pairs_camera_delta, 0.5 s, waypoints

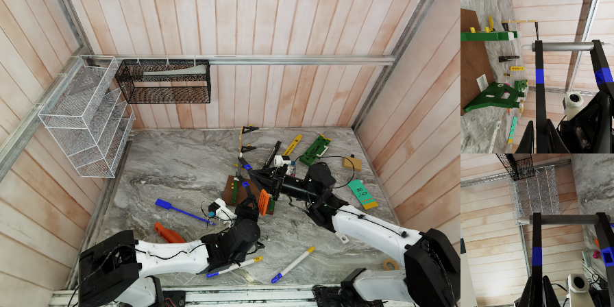R 72 62 743, -93 -29 24, -6 76 65, 10. L 68 145 771, 29 -61 73, 5 -76 -65, 13. Camera 887, 0 -63 -78

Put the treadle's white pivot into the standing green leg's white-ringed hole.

R: position x=-1 y=+1 z=-2 rotation rx=+0.0 ry=-0.4 rz=-0.3 grip=-10 | L: position x=-1 y=+0 z=+0 rotation rx=+0.0 ry=-0.1 rz=-0.1 grip=-13
